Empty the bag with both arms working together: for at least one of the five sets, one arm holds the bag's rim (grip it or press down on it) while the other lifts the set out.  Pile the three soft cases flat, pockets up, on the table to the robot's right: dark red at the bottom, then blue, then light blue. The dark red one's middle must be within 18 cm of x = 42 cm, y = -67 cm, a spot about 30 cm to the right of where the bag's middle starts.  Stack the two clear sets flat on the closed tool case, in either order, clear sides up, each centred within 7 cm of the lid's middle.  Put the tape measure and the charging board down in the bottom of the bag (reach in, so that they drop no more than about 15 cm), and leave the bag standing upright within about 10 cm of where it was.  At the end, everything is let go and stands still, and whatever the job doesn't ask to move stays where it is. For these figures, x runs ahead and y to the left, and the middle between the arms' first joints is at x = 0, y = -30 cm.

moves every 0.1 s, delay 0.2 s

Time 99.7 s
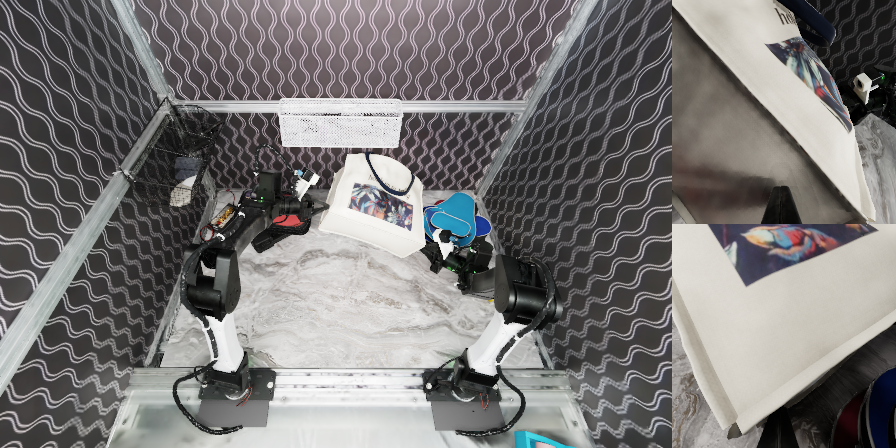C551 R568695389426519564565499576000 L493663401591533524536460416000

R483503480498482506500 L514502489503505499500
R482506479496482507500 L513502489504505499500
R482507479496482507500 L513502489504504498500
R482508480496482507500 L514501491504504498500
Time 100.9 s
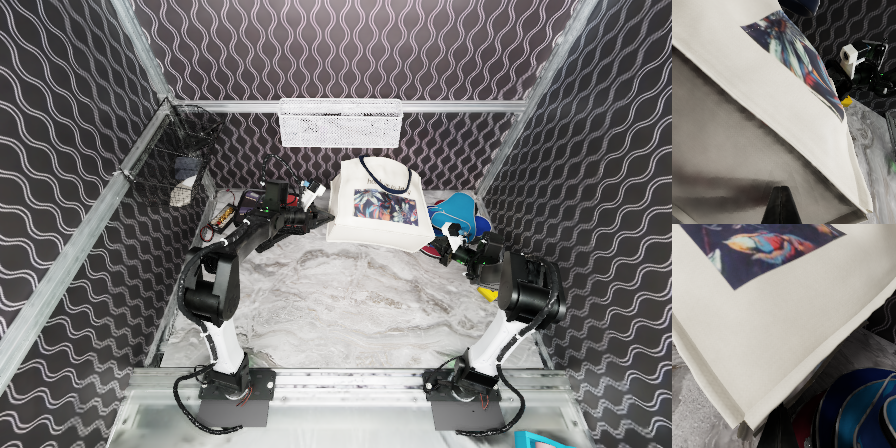C551 R575692394426519565565493576000 L497668394592534519533458415000

R473511473494482509500 L507495500505502499500
R473509472494482508500 L507497498504503499500
R473508471494483508500 L506499495504503499500
R473508468494483508500 L504502491504504499500
R473506465494484508500 L503505488503504498500
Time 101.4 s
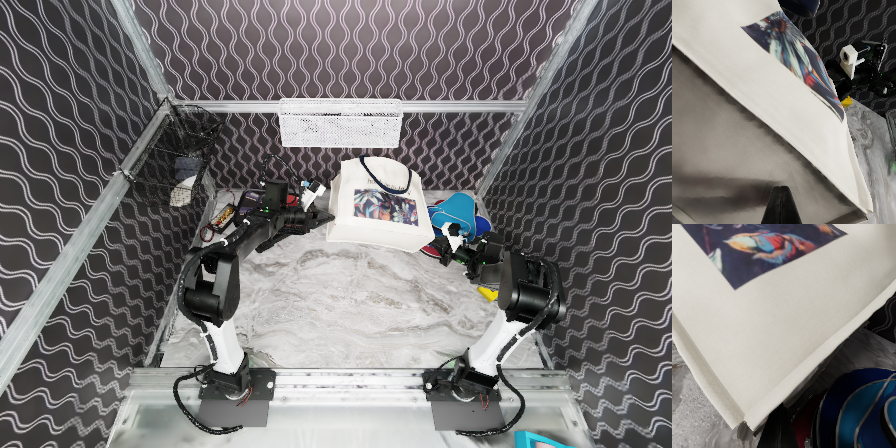C551 R575692394426519565565493576000 L497668394592534519533458415000

R471508460493484508500 L500507486504505498500
R469509456492484508500 L498508484505505498500
R466512453492484508500 L495509483506506497500
R464515452491484508500 L493509482507506496500
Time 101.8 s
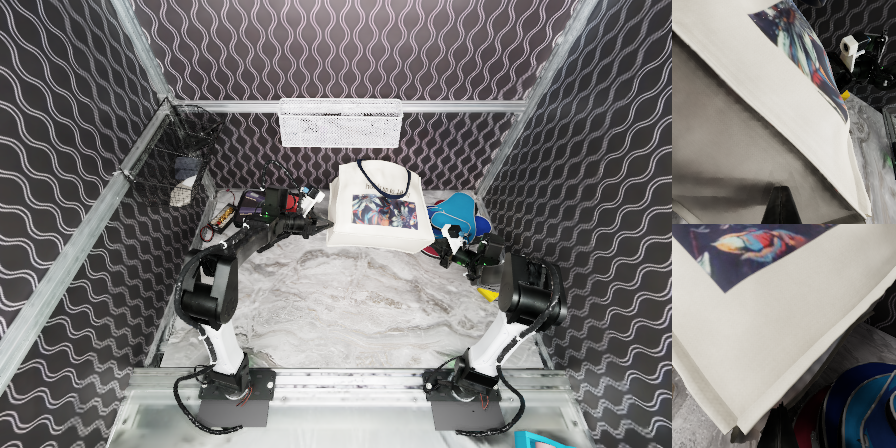C551 R575693392426520565565494576000 L496672389592536517533455417000

R463514452492484507500 L492510483507506496500
R463512453493484507500 L492509484508506496500
R464511455493484507500 L493506488510506496500
R465513456492484507500 L494503491511506495500
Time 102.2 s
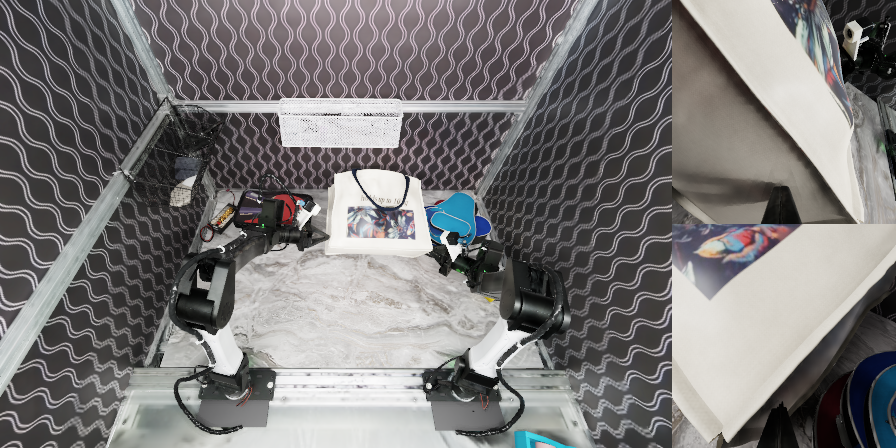C551 R573695386426522564564496576000 L493680382592537514532452418000

R466516457490484507500 L495501494512506495500
R466519456488484507500 L495501495513506495500
R466521455487484507500 L495502496513506495500
R466523455487485508500 L495505497512506494500
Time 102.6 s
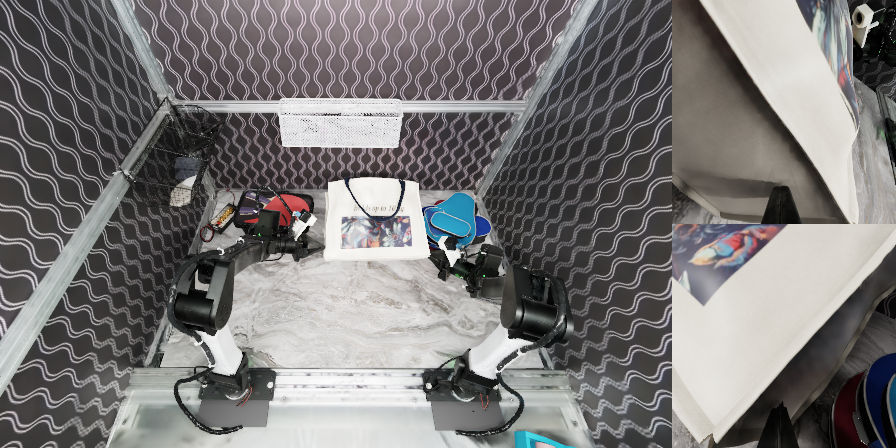C551 R571695381425523562563495578000 L489687378592537513531451418000

R466524456487485508500 L495507498512506494500
R466525457487485508500 L494511499511506495500
R467524458487485508500 L495516500510506495500
R467527457485485509500 L495519501509506495500
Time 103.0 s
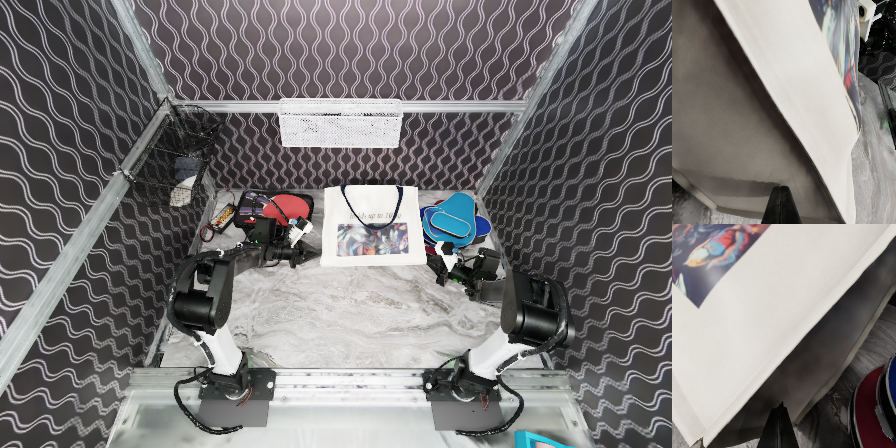C551 R568697377424526560561495579000 L487691375592536512529454416000

R467529456484486509500 L495521502508505496500
R467532456483486509500 L493525502507504497500
R467535455482486509500 L493527502506502498500
R467534456482485510500 L494527502506501499500
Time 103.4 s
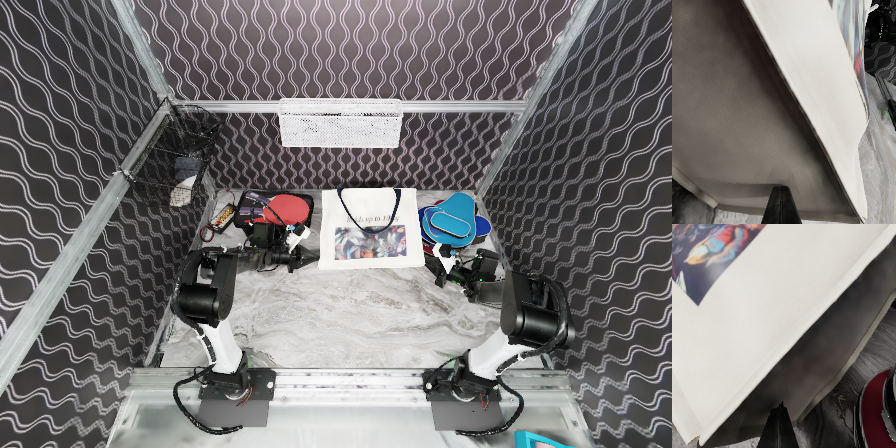C551 R567698376424527559559492580000 L485696374594533510524457413000

R468532457482485510500 L495521503506501499500
R469532457481486511500 L496517504506501499500
R470531457481486511500 L497513504507501499500
R471531457481486511500 L497512503507501499500
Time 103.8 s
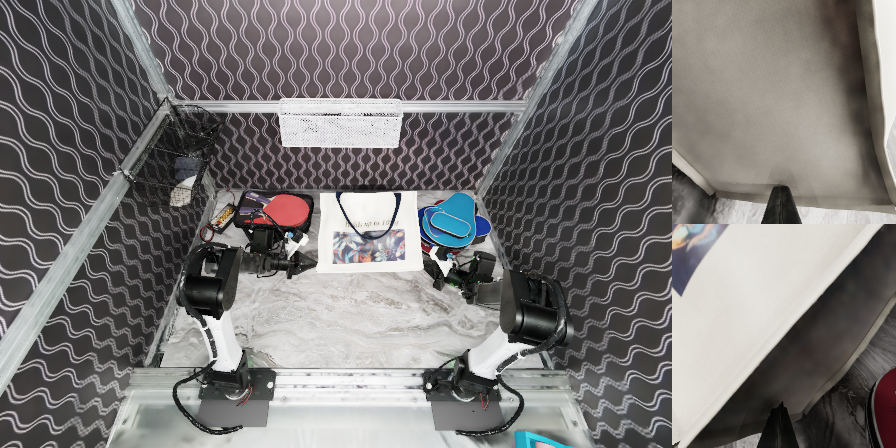C551 R566700375423528558558492581000 L483703373594532509523457413000

R471532457481486511500 L497512502506501499500
R472532457481487511500 L498512502505501500500
R473530458481487512500 L498511503505501500500
R473530458481487512500 L498510503505501499500
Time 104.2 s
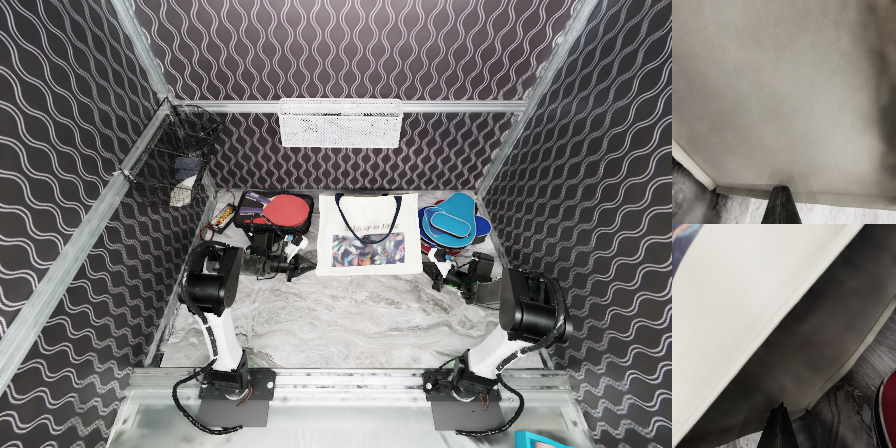C551 R565702374423529556556492582000 L483706372594532510523459412000

R473530458480488512500 L498511503505501499500
R474527458481488512500 L499509504505501499500
R474525459482488511500 L499506505505501499500
R474522460483488511500 L499504506506501500500
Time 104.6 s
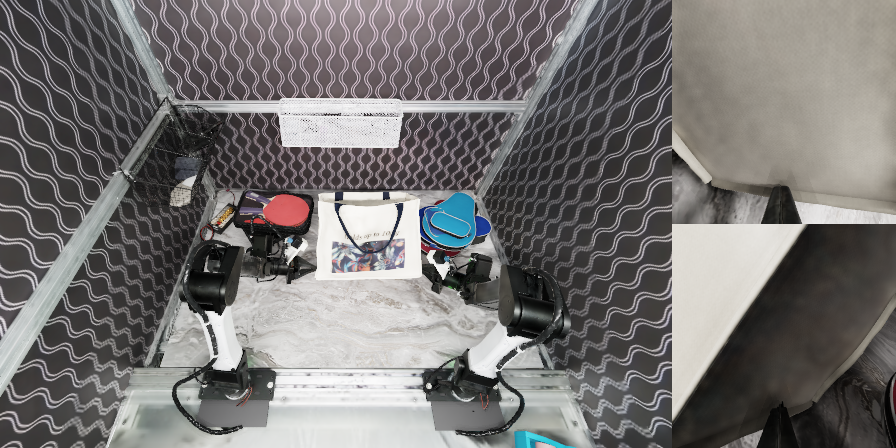C551 R565705373422530555556493583000 L483708371594532509523458412000

R474521460483489512500 L499503506506500500500
R475521461483489512500 L499503506505500499500
R475521461483489512500 L499503506505500499500
R475520462483489512500 L500502507505500499500
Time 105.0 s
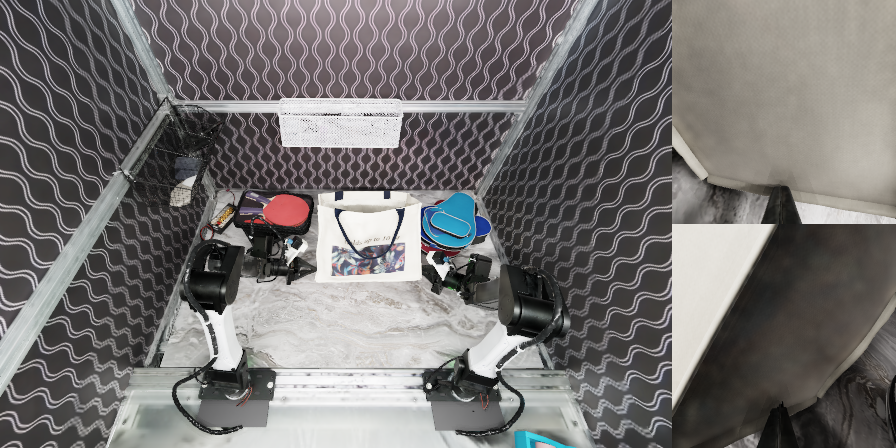C551 R565705373422531554555494583000 L482709371594532509523459412000

R475520462483489512500 L500502507505500499500
R475520462483489512500 L500502507504500499500
R475522464483489512500 L500504510506501500500
R475524465483489511500 L499505512508502502500
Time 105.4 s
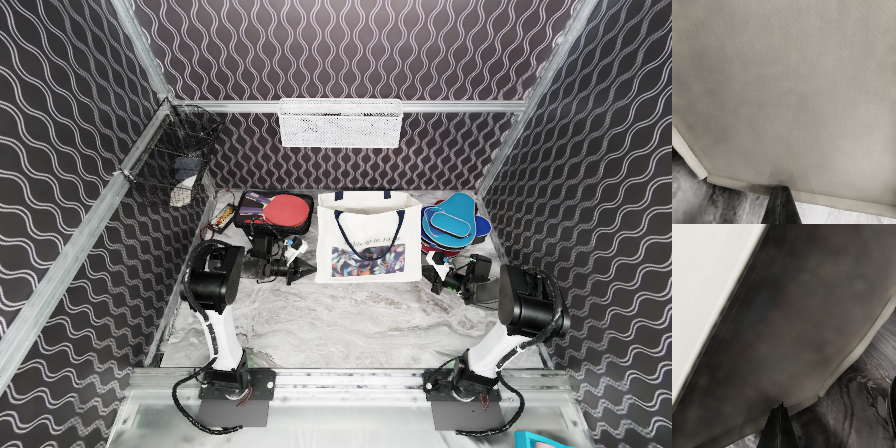C551 R565705373422531554555494583000 L482709371594532510523460411000

R475526467483489511500 L499507515510502502500
R476525469484489510500 L500506517512502503500
R476523472485489510500 L500506518513503503500
R477522473486489509500 L500504518513503503500
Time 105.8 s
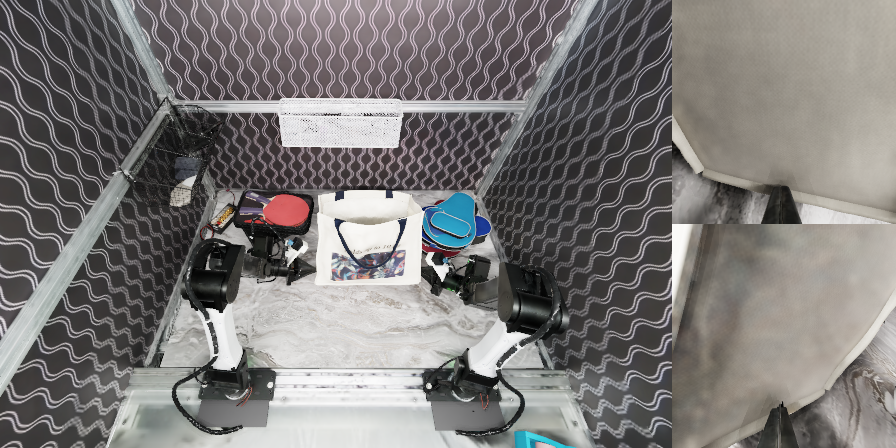C551 R564708373422532553555497583000 L482711371594534510523462410000

R477522474486490509500 L500504518514504503500
R478523474486490509500 L501504516513504503500
R478521472486490509500 L501503513511503501500
R479520473486491509500 L501503513510503501500
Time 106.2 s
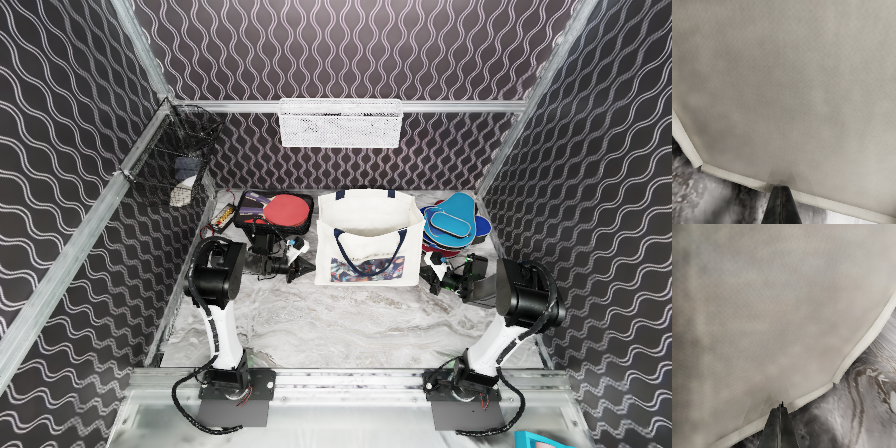C551 R564710374421533552554498584000 L482713374592537511523470407000

R479520474487491508500 L502502514511504501500
R479520473487491509500 L502501513510503500500
R480520474487491508500 L502502514510503501500
R480520475487491508500 L502502513511504501500
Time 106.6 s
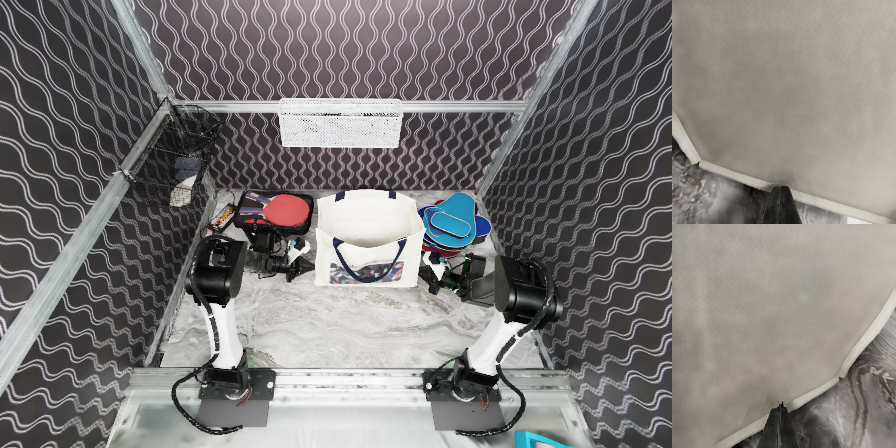C551 R564712375421534551554499584000 L481714376591540512523476406000

R481518475488491508500 L503501513510504500500
R481518473487492508500 L503499511508503499500
R481518471487492509500 L503499509506503498500
R481517471487492509500 L503499508506503498500
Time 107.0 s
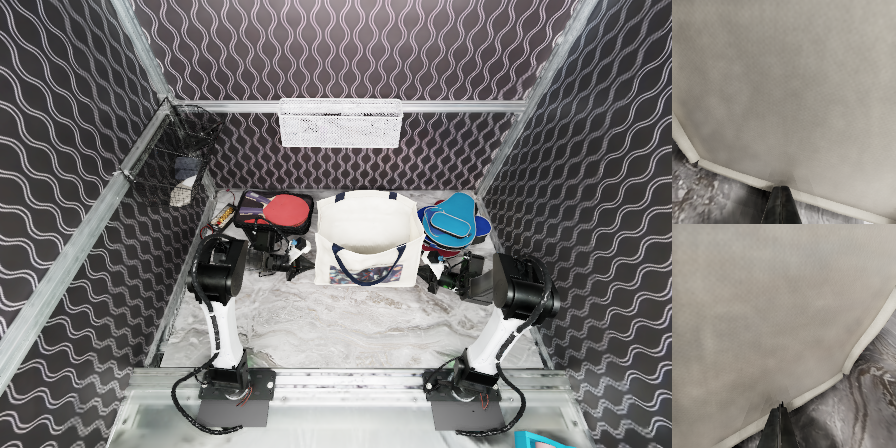C551 R563713376421534550553499585000 L481715378590542512522481404000

R481517471487492509500 L503498508505502498500
R481516471487492509500 L503497508505502498500
R481515471488492509500 L503497508505502498500
R481515471488492509500 L503497508505502498500
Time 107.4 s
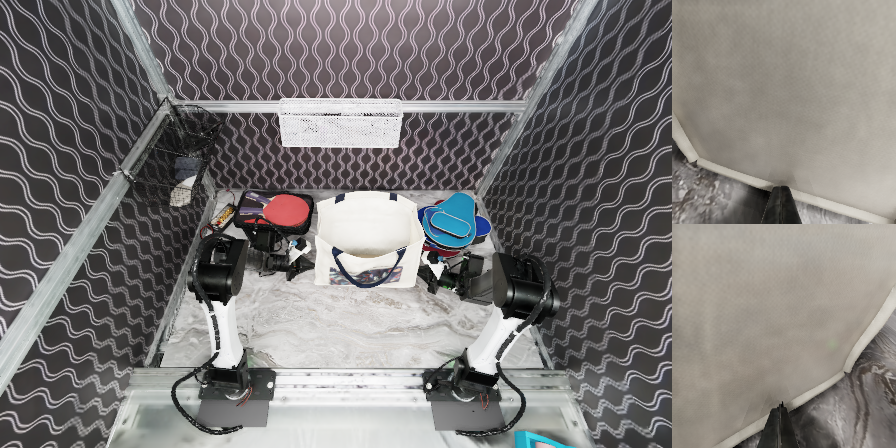C551 R563713376421534550553499585000 L481716378590542512521482404000

R481515471488492509500 L503497508505502498500
R481515471488492509500 L503497508505502498500
R486510478491494507500 L502497506504501499500
R492505485494496505500 L500497504503501499500
R497501491496498503500 L499497503501500500500
R502496497499500501500 L497497502
R510491492 L488490501
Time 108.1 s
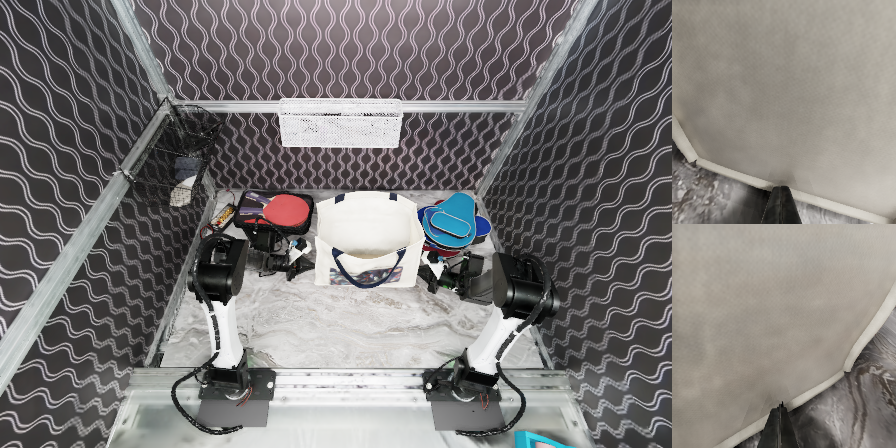C551 R564713376421534551554498584000 L481716378590542512521482404000

R519489484495499502500 L478483501
R528489478488504503514 L466475503504495501514
R534491473482510504510 L458471505505491503509
R532496469475518506520 L453472506505486505518
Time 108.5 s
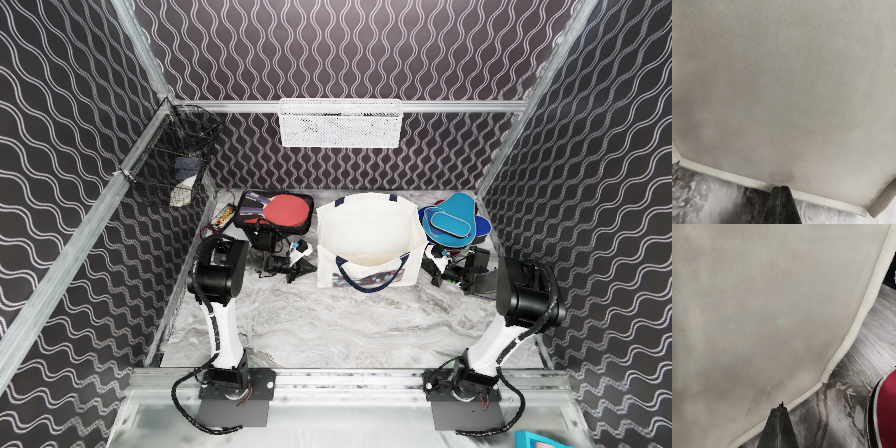C551 R568705380423533555555489583002 L481715375590543508519479404001

R532500468469525508511 L452477504504483507510
R534505470466531509519 L451483505503479507522
R536511469464535511513 L449485508503477507516
R537517468463538512519 L447486510503475505523
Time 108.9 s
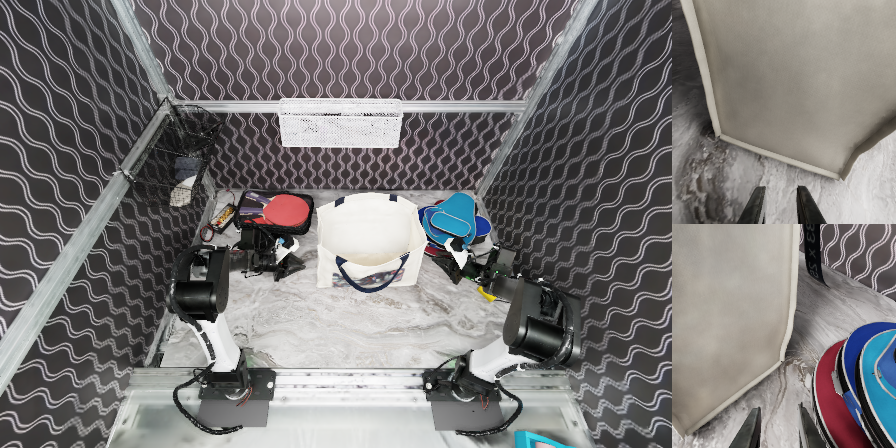C551 R580693378435538566569492572025 L471705373588544519529483406024

R537520467464540513513 L446484513505474504515
R538521468465541513520 L446483514506474503515
R540519469467541512514 L446482514507475503508
R542518470468542511521 L445481515507476502507
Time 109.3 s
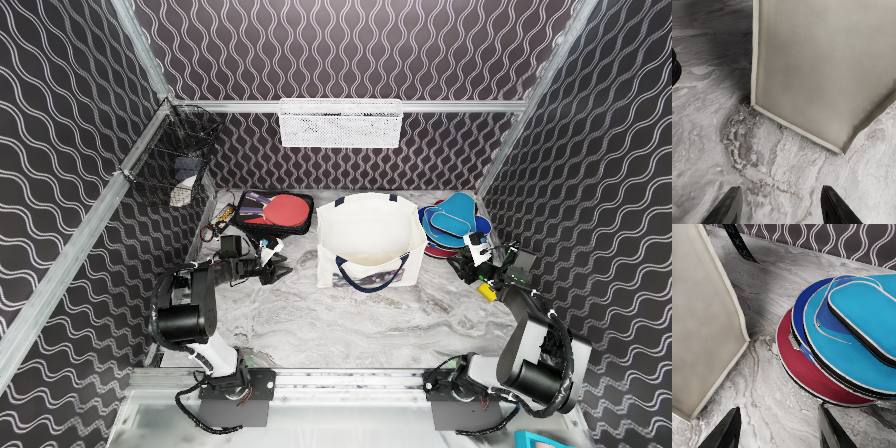C551 R593687374459549577589506544050 L459701371581546536548483414051

R543516470469542510514 L445481514508476501500
R542516468470543509513 L445481513508477500500
R541518466470543508507 L445480512508477499500
R538520465470543508500 L457483513507483500500
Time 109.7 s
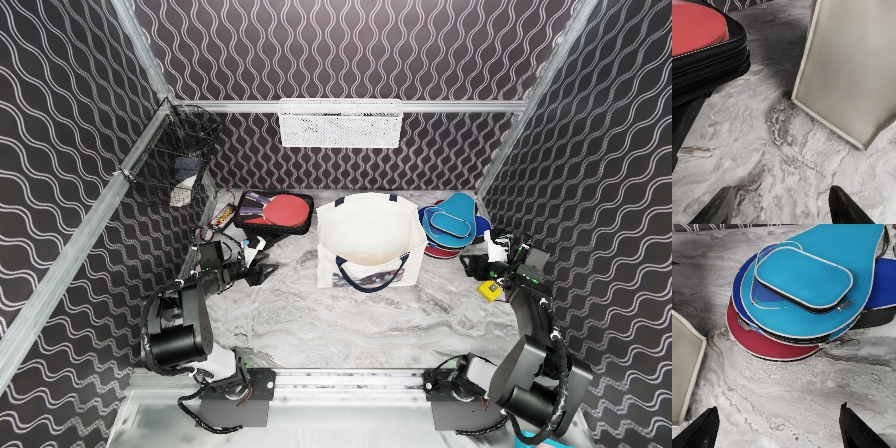C551 R605683370486562577599515506075 L446696372572544553565485425060

R536521464470543507500 L470487512506489501500
R532529464470544507500 L480491510506493502500
R528537464469543508500 L482493509505494503500
R518540467474532507500 L482493508505495503500
